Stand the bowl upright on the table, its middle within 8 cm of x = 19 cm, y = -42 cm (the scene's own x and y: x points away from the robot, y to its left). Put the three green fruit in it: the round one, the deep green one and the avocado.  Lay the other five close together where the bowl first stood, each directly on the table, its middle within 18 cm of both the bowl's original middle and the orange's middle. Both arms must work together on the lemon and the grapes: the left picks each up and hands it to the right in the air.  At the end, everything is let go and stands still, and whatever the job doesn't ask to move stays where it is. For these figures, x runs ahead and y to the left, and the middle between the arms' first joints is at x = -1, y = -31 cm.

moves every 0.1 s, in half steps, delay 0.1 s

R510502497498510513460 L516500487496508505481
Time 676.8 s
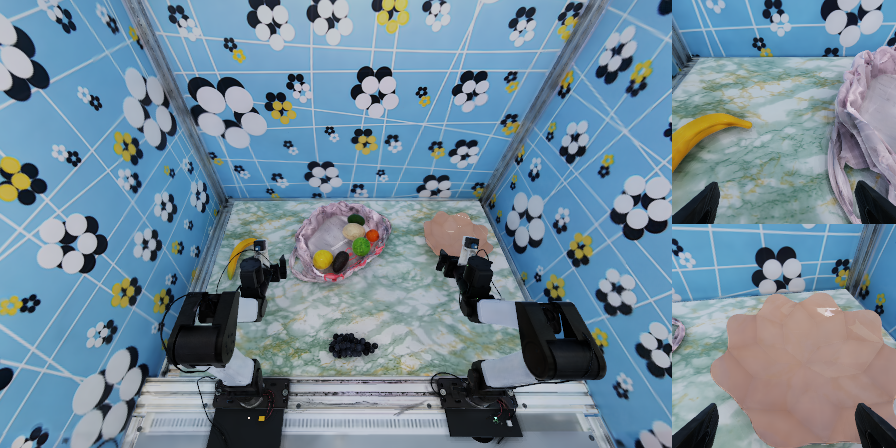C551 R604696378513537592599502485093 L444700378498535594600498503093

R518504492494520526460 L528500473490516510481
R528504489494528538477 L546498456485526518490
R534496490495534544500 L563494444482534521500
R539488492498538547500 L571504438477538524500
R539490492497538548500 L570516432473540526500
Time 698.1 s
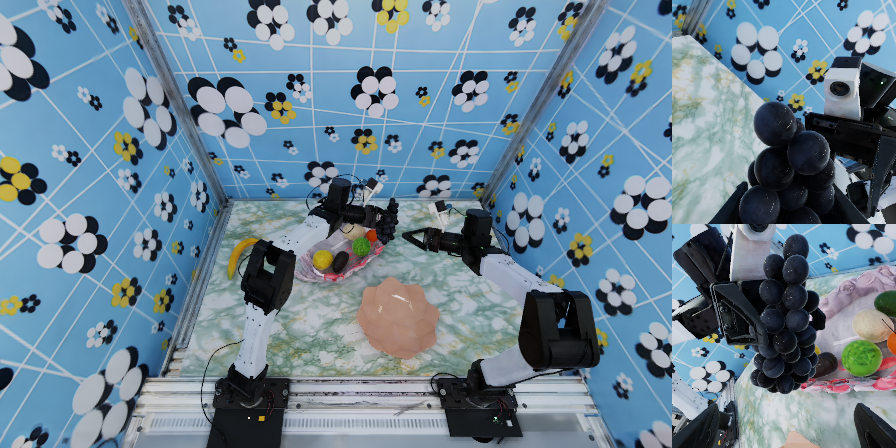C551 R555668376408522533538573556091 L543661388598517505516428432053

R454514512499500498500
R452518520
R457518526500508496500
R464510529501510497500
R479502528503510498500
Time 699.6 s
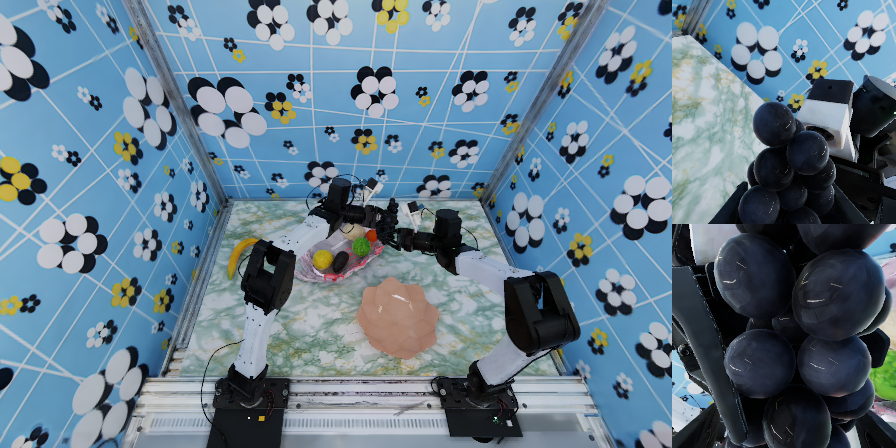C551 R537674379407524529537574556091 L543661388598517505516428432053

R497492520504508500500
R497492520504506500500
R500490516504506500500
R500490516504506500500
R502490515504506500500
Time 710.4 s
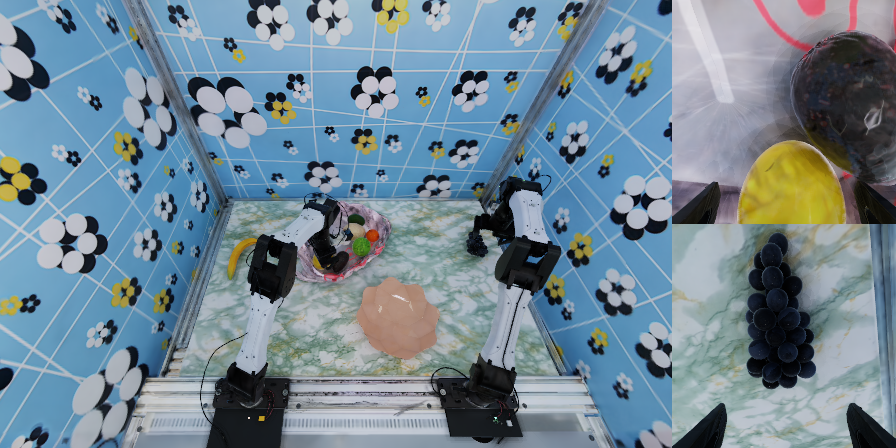C551 R635699394500600499595499468082 L491716384504600504548501412092

R500466500506500499500 L502512492
R500476500 L501512493
R500486496 L500514491
R498484497 L501514490
R500484496 L501514490
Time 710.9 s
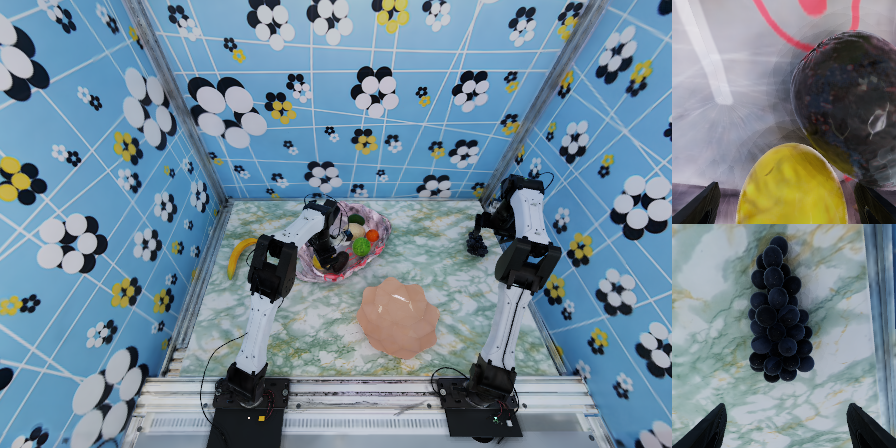C551 R635697394500600500595499468082 L491717384504600504548502412092

R499480498 L502510492
R499480498 L502510492
R499480498 L501510490
R500482500 L500510491
R500484500 L501508493497500502460
R498492501 L500504496499500503460
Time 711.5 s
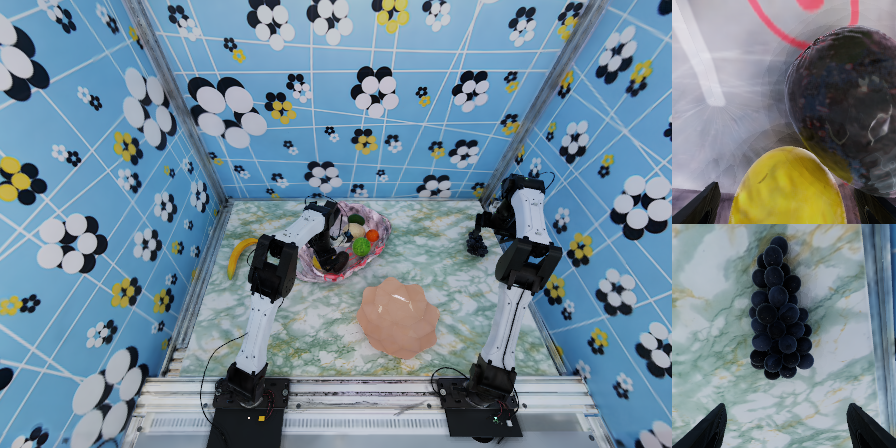C551 R635696394501600501595499468082 L491718383503600503547501412083

L499500498499500503460
L499498498501498502460
L497498499501498502460
L497498499501498502460
L498498501501500502460
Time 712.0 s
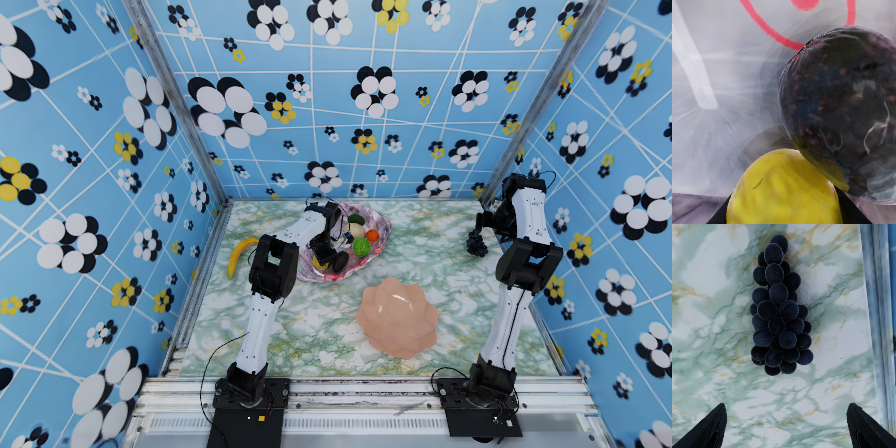C551 R635695393501600500595499468082 L491718383503600502547500412054

hold
hold
hold
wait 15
R481496495499502510511 L498478501
R460490490499504519511 L498458501
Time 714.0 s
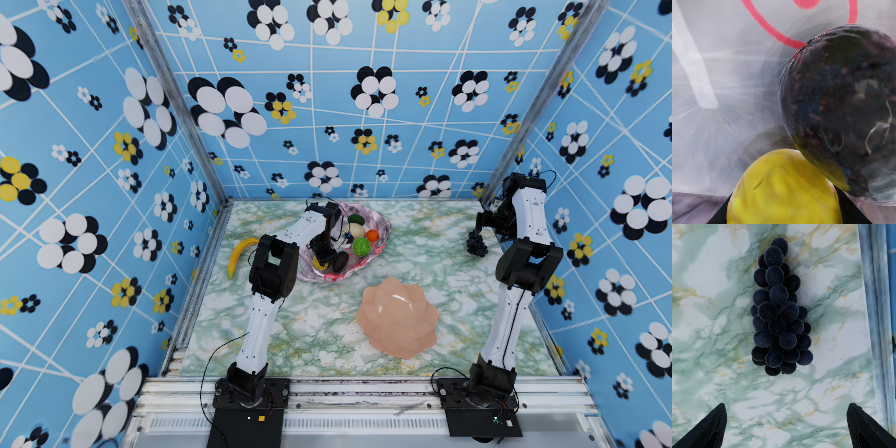C551 R635694393501600501595500468084 L491718383502600502547501412054

R436480483499508530506 L503430501
R419472478499510539500 L506410503
R403464474500512546500 L516406500503498485490
R392454471502512549500 L524410494501496472490
R389444473505512550500 L534418488499496457490
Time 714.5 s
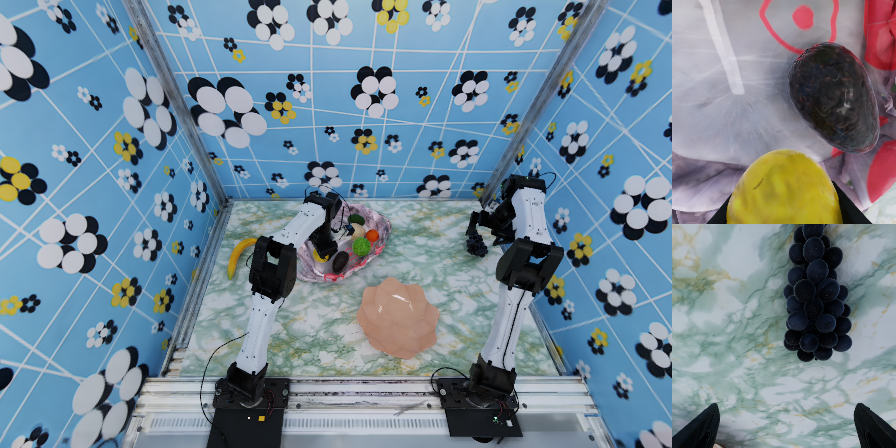C551 R626694391483599500592516464091 L492708384504600503547501412054

R389442477507514549500 L547410490502494446490
R392444478505514550500 L556404498507492439490
R391450481505514550500 L564408499510492435490
R392450482506514552500 L572420499509492433490
R393448484506514552500 L580428499508492432490
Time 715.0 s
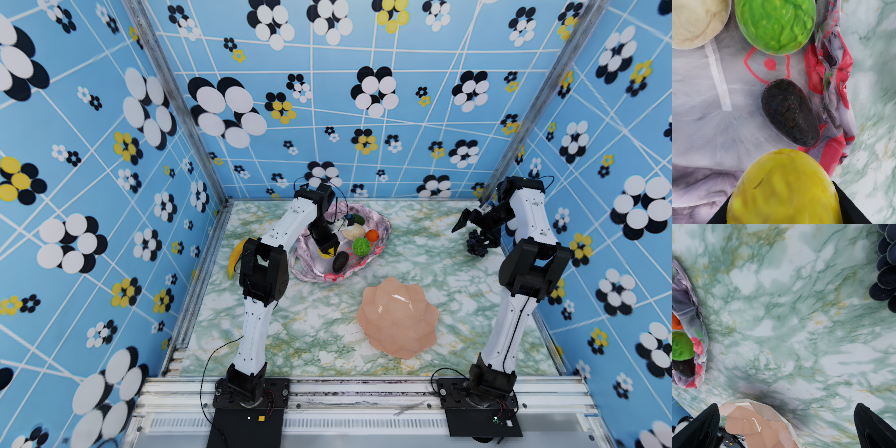C551 R608688386457590503581540457091 L498696381529596503549487414054

R394446486508514551500 L583430504510492431490
R394444486509514552500 L585426508511492430490
R394444486509514552500 L586422511512492427490
R395442488509514552500 L590416514516492425490
R397442488509514552500 L590414514516492425490
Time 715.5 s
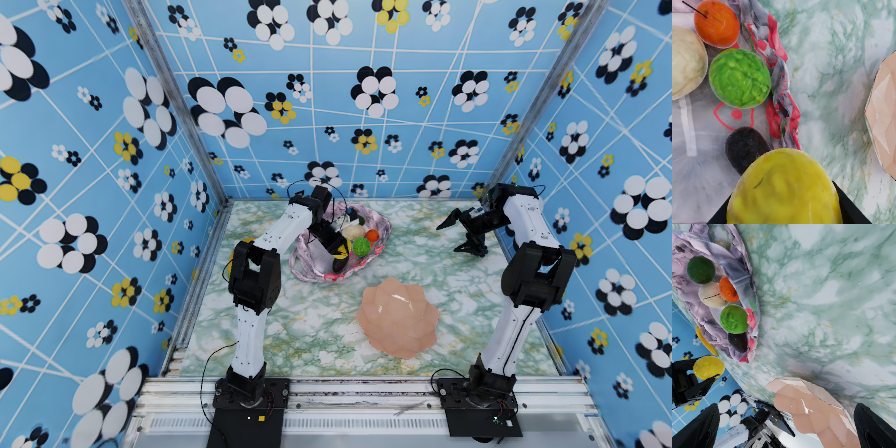C551 R590683381435575508563560451091 L509690379558581505548471417054

R397442488508514555500 L592410513517494424490
R397442488508514555500 L593406515519496423490
R398440490510514554500 L596402513522498424490
R401436491510514556500 L597396510522498424490
R408434494511512553500 L591392511523498426490
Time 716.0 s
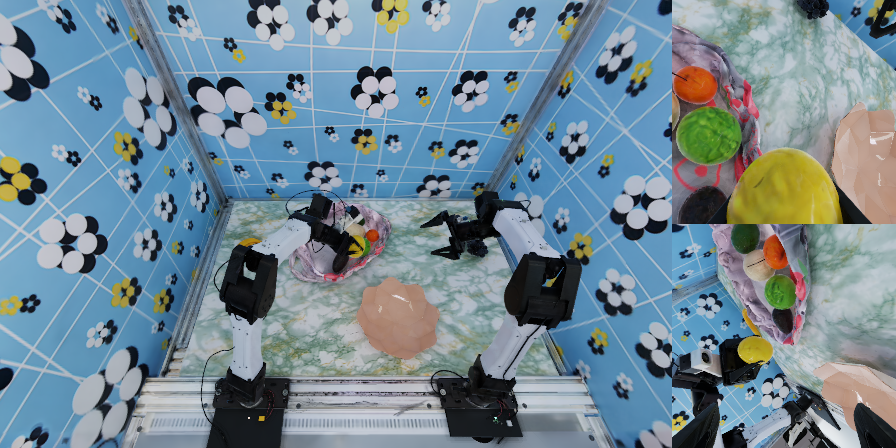C551 R572678376418555515540574446091 L520687379581557513544456422054

R433442503510508543500 L570394511523500439490
R445446508511506537500 L563390511526500440490
R453454506511506533500 L559390508527500442490
R457460497509504529500 L554398502524502445490
R463458495511500524500 L550400500525504450490
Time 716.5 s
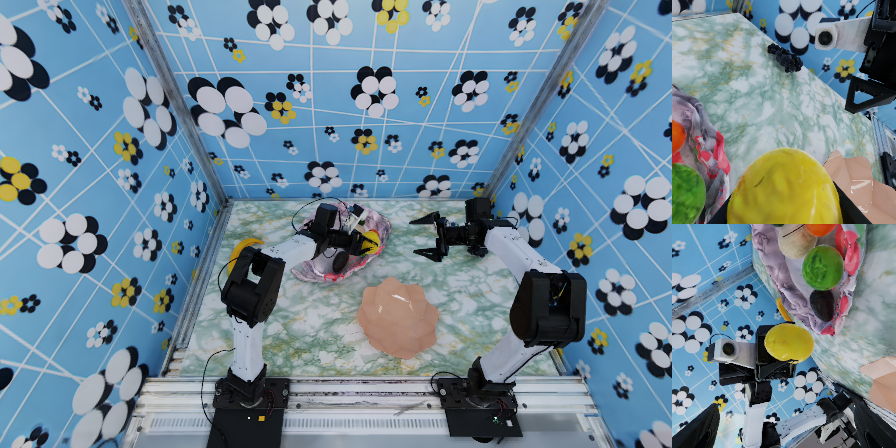C551 R560675375410537522520580443091 L531682380592533520536446424054

R472456499513500520500 L541408500523504455490
R478464498511498517500 L534426499520504462490
R480470493510496515500 L529446495516504466490
R482474492511496512500 L525458495514504472490
R485476490510496510500 L522464495515504473490
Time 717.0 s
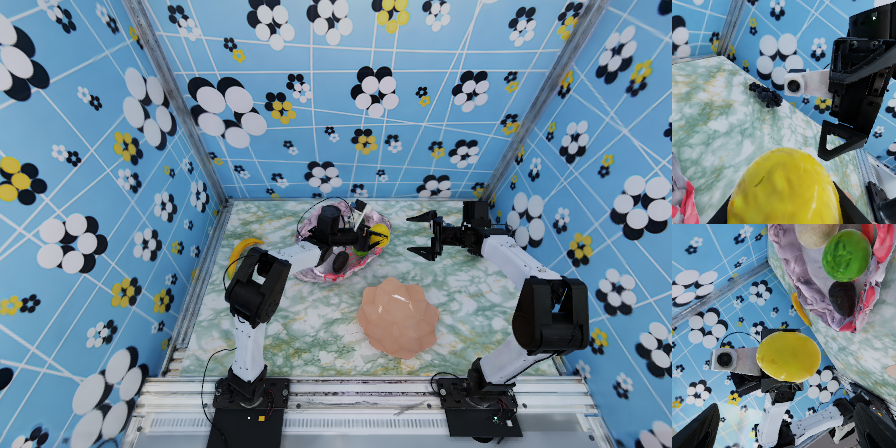C551 R556672376408530525511582444091 L537673381596514523527444421054

R487476489511494508500 L520460496516502475490
R490476490510494506500 L519460497516502475490
R489478488510494506500 L514464497516502480490
R489480488510494506500 L508468498516502484490
R491482489509494504500 L503472498514502488490
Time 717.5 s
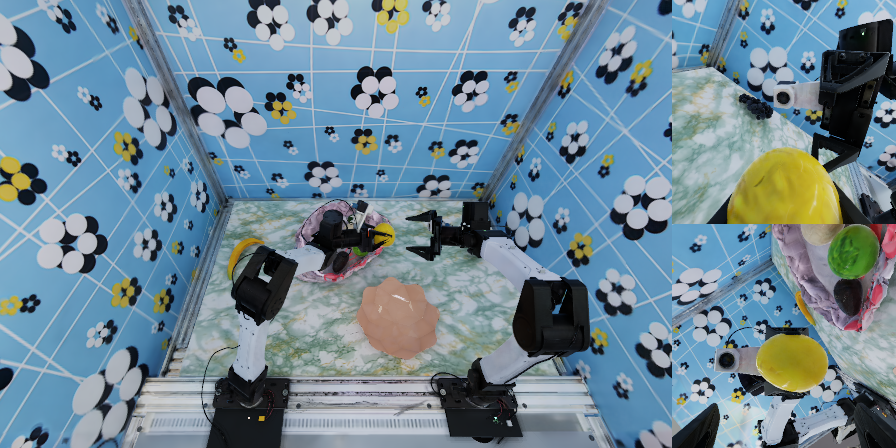C551 R555671375407527525509583445091 L540671380597505523521443421054

R494490494505496502500 L503474496515500490490
L503476496513502490490
L503478496514502492490
L503478496512502493490
L503482496510502494490
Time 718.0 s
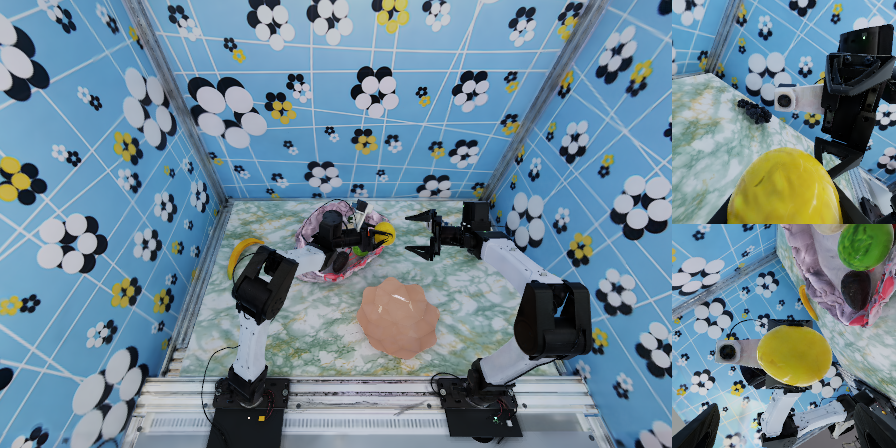C551 R554669374406525524509584447091 L540670380597502523520444420054

L503486496509502495490
L501492497505502497490
hold
hold
L499504498
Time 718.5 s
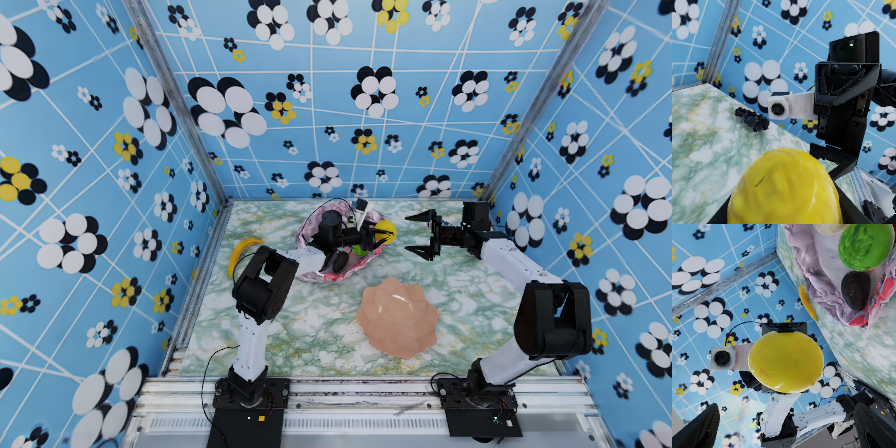C551 R554669374406525524509585448092 L540667380597499523518447417054

L500504500
hold
hold
hold
hold
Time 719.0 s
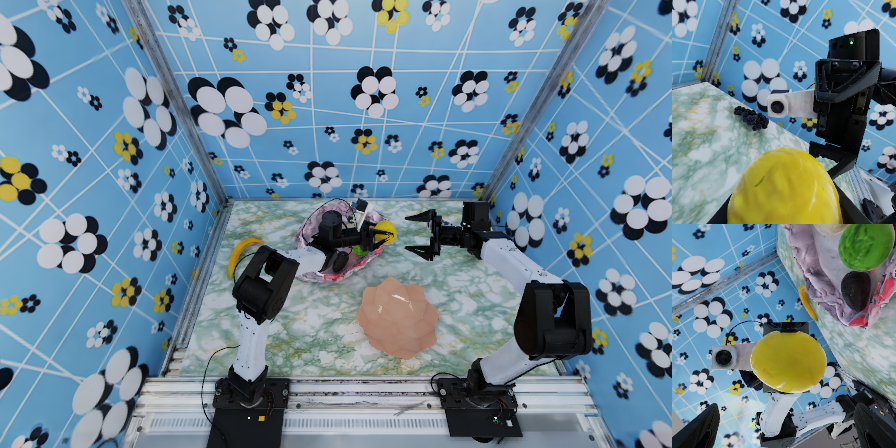C551 R554669374406525524510585448092 L540668380598499522518447417054

hold
R487506505
R471510509
R456516515
R452524520
R457532526496508500500
R464536527494510501500
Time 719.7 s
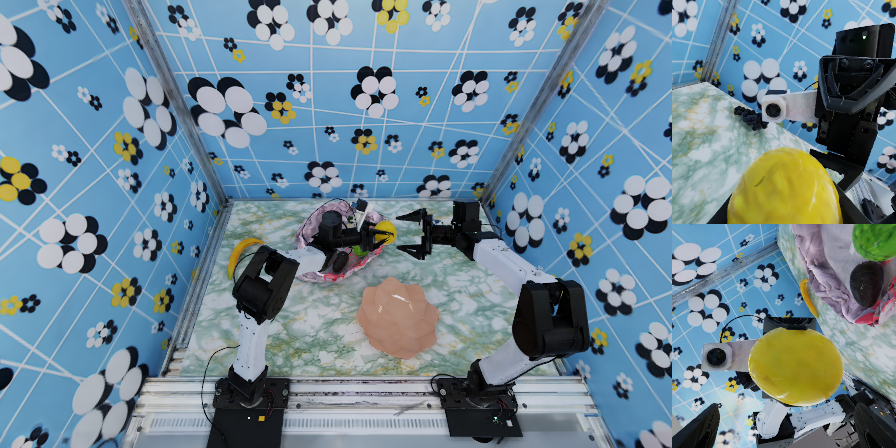C551 R547668374405525521511586450092 L540668380598499522518447417054

R478530526496510500500
R484524525497508499500
R486522524497508499500
R488520520497506499500
R487518518497506499500
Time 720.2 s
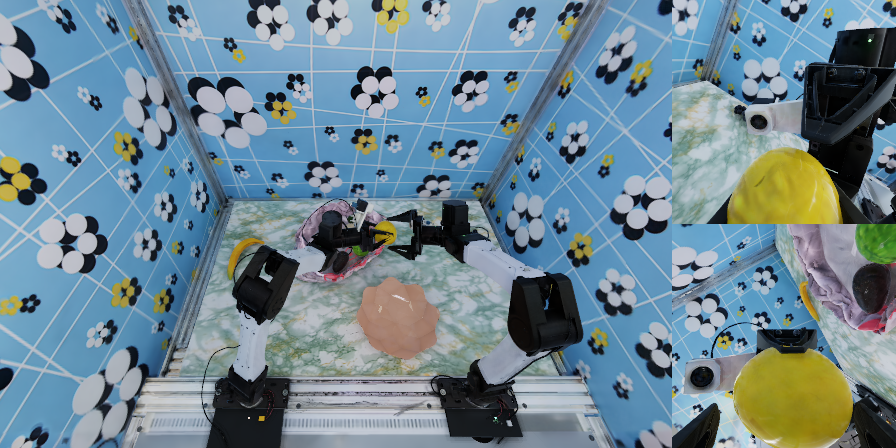C551 R541671376406525522511585449092 L540668380598499522518446418054

R487516518497506499500
R492514518498506501500
R492514518498506501500
R493514520500506500500
R494514517499506498500
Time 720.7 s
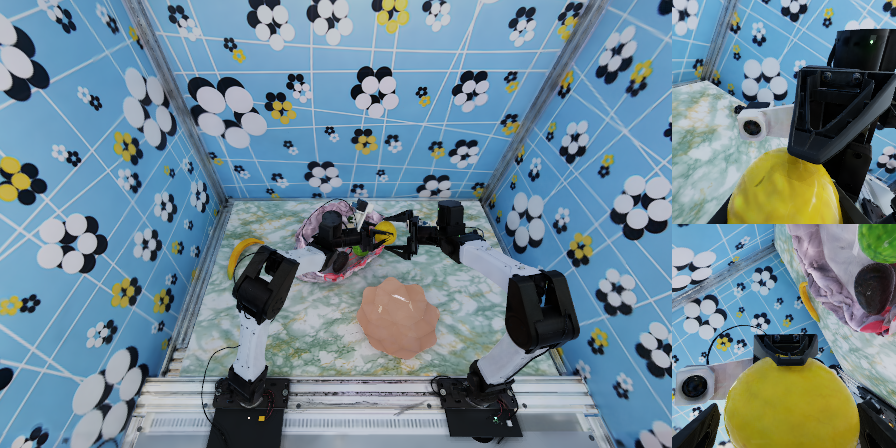C551 R539672377406525522510585448092 L540668380598499522518446418054

R493514516497506499500
R495512516498506501500
R496512518498506501500
R498512517
R499512514
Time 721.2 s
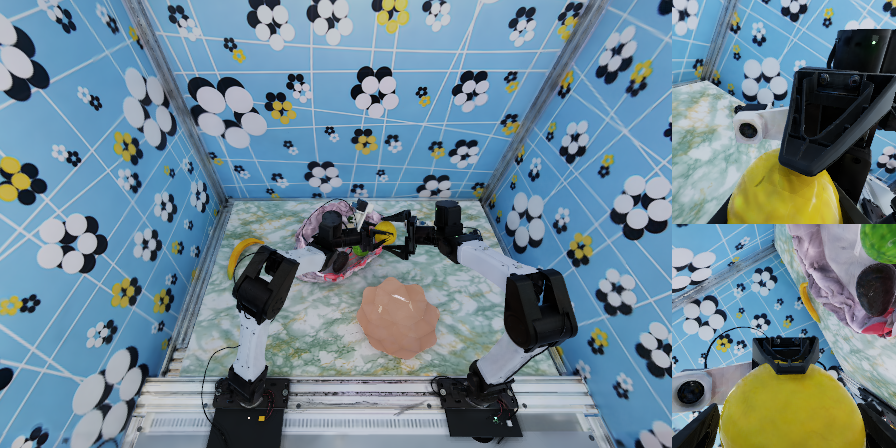C551 R537673377406525522510585448092 L540668380598499522518446418054

R499510514
R499510514
R500510512
R502506508
R500502504500502500460
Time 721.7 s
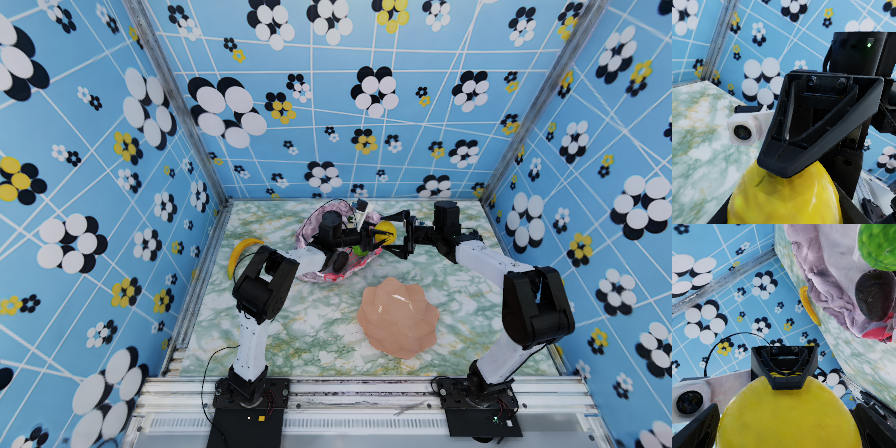C551 R537674379406525524509585447092 L540668380598499522518446418054

R500502500500500500460
R500502500500500500460
R500502500500500500460
R500502500500500500460
R500502500500500500460
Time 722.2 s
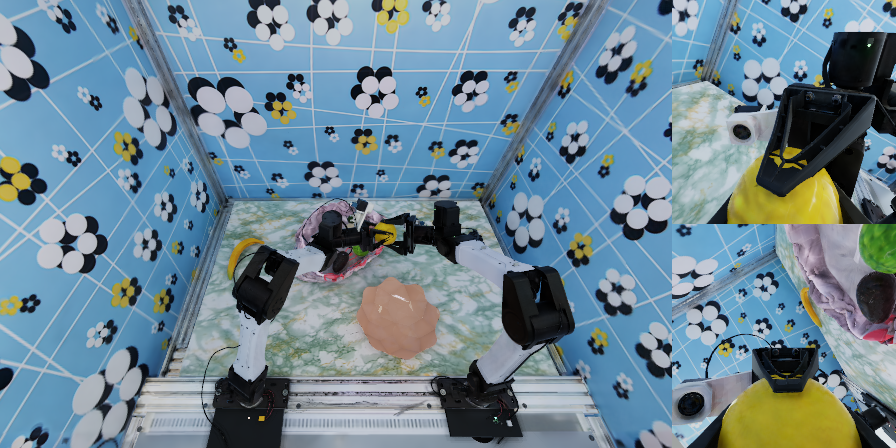C551 R537674379406525525509585448068 L540668380598499522518447417054

hold
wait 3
L499500498500500500534
L500500500500500500534
L499500498500500500528
hold
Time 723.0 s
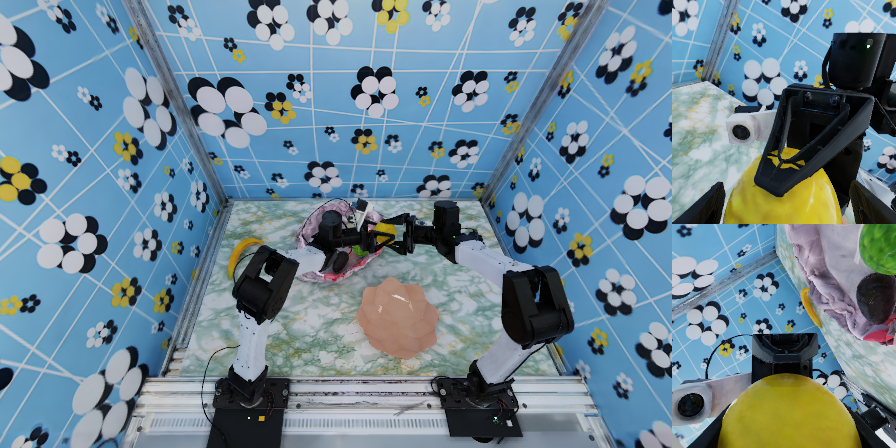C551 R537674379406525525509585448068 L540668380598499522518447417086

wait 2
R518492492 L479500496
R538488486 L461500492
R563488481502498495490 L438502484497498504500
R580484476502498492490 L417498482497496506500
R587488475506494478490 L408488483496494514500
R583494472508490468490 L409488484493494520500
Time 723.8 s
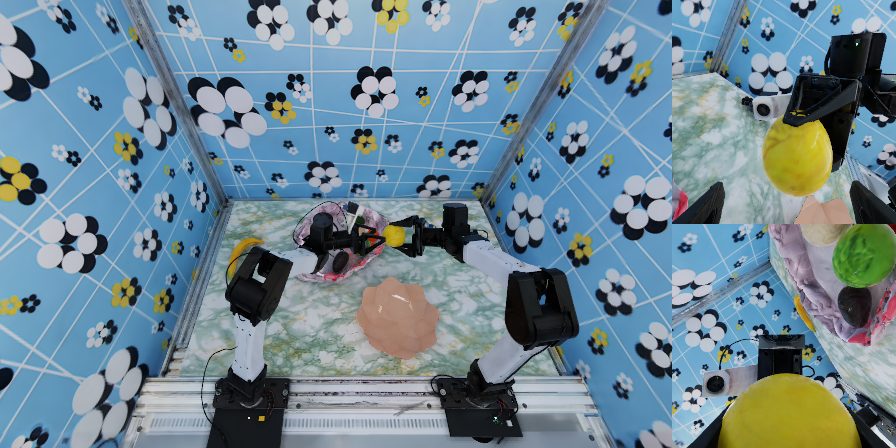C551 R547677379408530527511583445068 L531671380597503524522444420086

R579500474510488460490 L411504483487494526500
R580514471507488455490 L411524483480494530500
R585534471502490451490 L411544483475492532500
R587546472499492448490 L412552482473492533500
R588552474497492449490 L411548481472494532480
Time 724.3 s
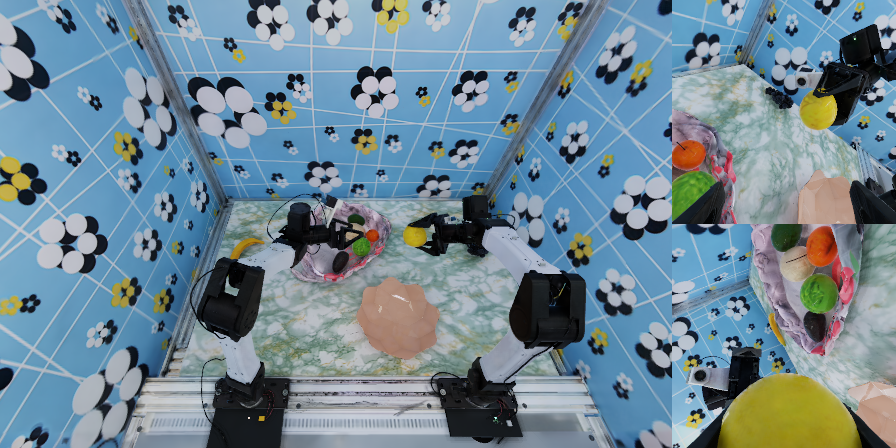C551 R563677379417549527533582453068 L514668381593517532536444425086

R588550474497492449490 L412540482474494531480
R589544478497492449490 L413528487476494531489
R590540480499492448490 L414520486478494530500
R591538482499492448490 L415522483478494530500
R591540483499494448490 L411526481478492530500
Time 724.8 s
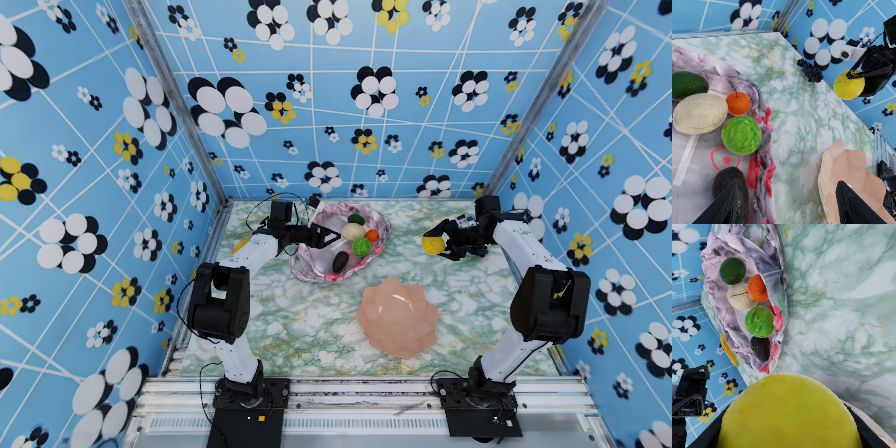C551 R580685377436572527557568455068 L497674383586538534551443436067

R591542486499494448490 L410530482476492531500
R591542486499494448490 L410532482476492531500
R589546487499494448490 L411534483475492532500
R589552487499496448490 L412544482470492533500
R585564487499496448490 L411554481467490532500
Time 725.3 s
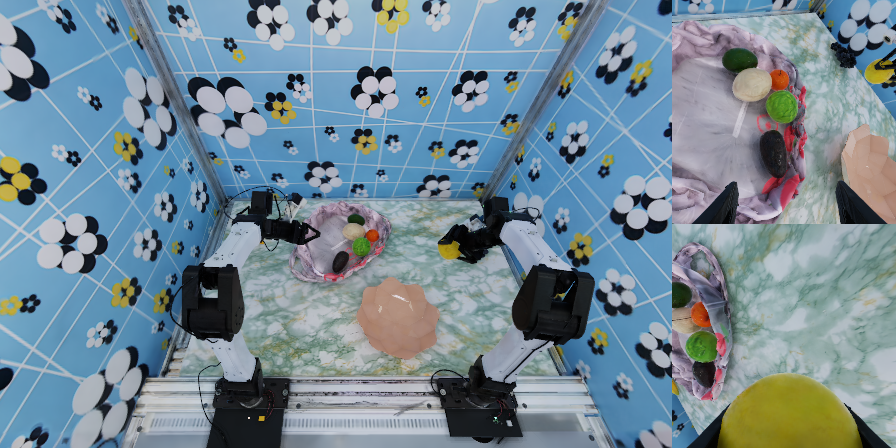C551 R596692377460587528577548458068 L480675385575554537565448444067

R584568490500496450490 L410556479467490532500
R576568497501496449490 L409552477467490532500
R571570504503498448490 L409546480467490532500
R557570507504498450490 L411544481467490532500
R546570509504500454490 L410546479466490530500
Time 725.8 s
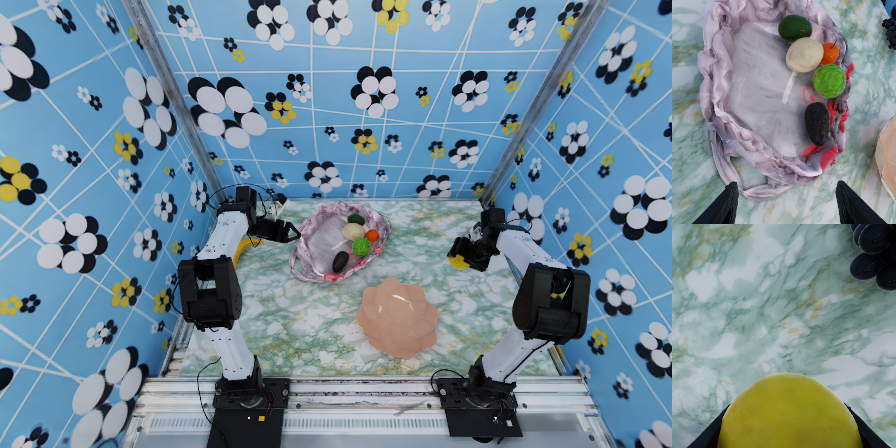C551 R608705375487595528589523460068 L464681388560571536578456456067

R529556511504498466490 L410546474466490530500
R521544513503500477490 L410546474466490530500
R518530513504500486490 L409544473466490530500
R514524508502500492490 L410542474466490530500
R508520502 L410542474465490528500
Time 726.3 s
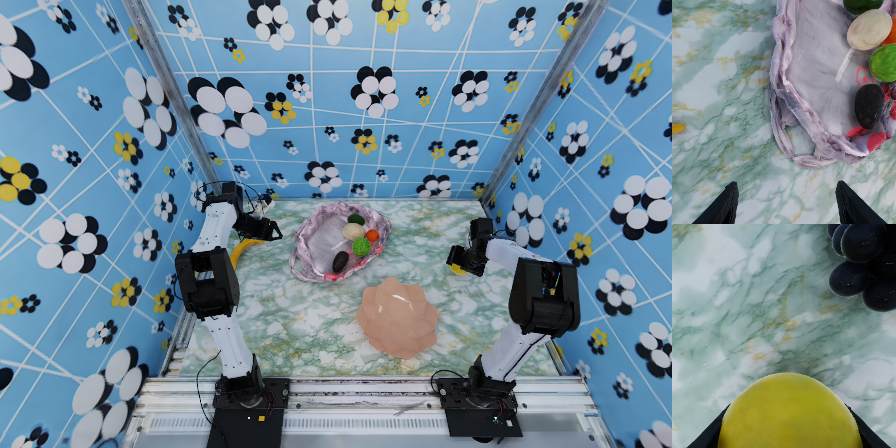C551 R612715377502595530592510462068 L447686390543585531589467467067

R506518499 L409542473465488528500
R504514495 L410542470465488528500
R505510493 L412542469464488529500
R504510491 L412538469464488529500
R504510491495502498490 L412538469463488528500
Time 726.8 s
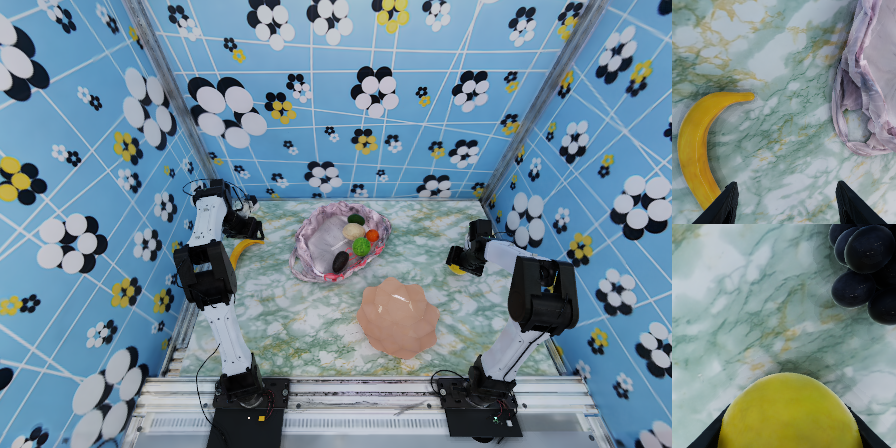C551 R612717379503595532592510462068 L429691393524594525596481478067

R503510489493502499490 L438532463468492520500
R503510489493502499490 L445530462469492517500
R503508489495502498490 L451528461469492515500
R503506489495502498490 L452526467472492516500
R503506489 L462524464474492510500
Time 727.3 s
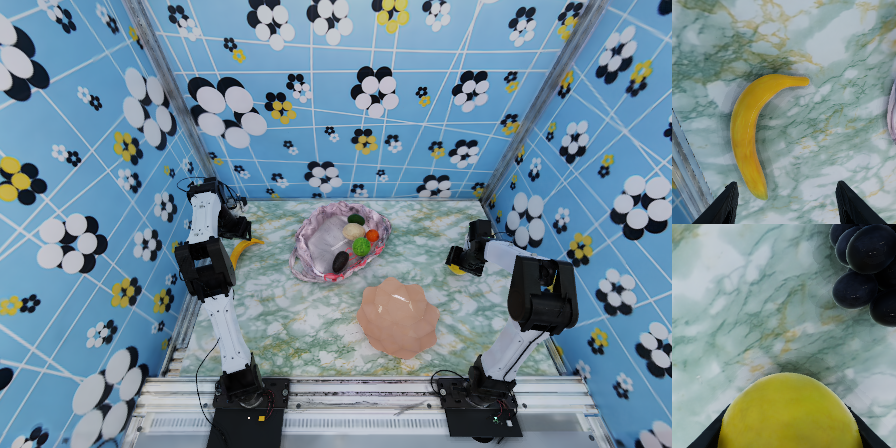C551 R612717379503595532592510462068 L417695394510598518599493484067

R503506489 L467524461474494507500
R501506490 L473520464476494506500
R501504490 L474520466477494508500
R500504491 L477520467478494505500
R500504491 L483520466478496505500
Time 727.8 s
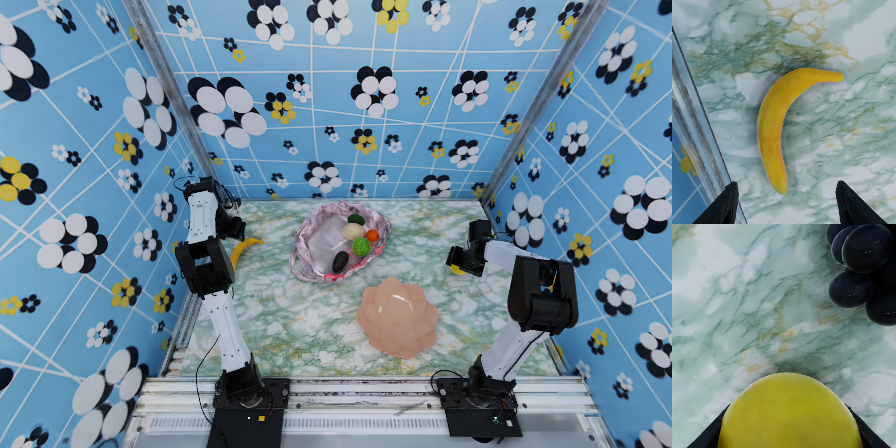C551 R613717378504595531592509462068 L411696395503599514599499487067

R501504493 L482520467479494503500
R499504494 L482520464479494503500
R499504494 L482520467479494503500
R499504494 L488518466479494503500
R499504494 L493516467480496502500
